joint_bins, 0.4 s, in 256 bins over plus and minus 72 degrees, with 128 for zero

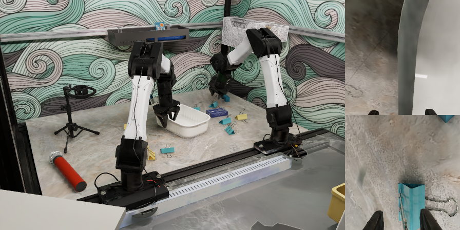R joints -2 114 73 -17 9 56, 479 -344 61, 53 -17 -83, -76 -53 -38, 30. L joints -40 125 96 -56 5 -54, 322 13 47, 1 -12 -99, 23 -97 12, 42. Camera -756 567 603, 81 -43 -39, -47 -88 0

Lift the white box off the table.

128 122 134 116 127 126 83 128 128 128 128 128 128 101
